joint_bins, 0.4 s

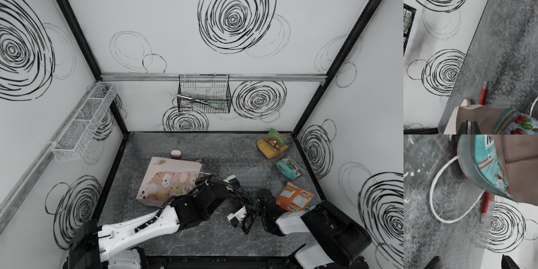R joints 28 91 15 51 -26 -99, 267 -74 76, 50 78 -38, 24 31 92, 53. L joints -64 79 60 -17 -44 34, 275 21 253, 88 -21 -43, -47 -39 -79, 4. Camera -75 64 892, 67 0 -74, 0 -100 1

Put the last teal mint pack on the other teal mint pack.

126 138 126 142 105 118 143 128 128 128 128 128 128 0
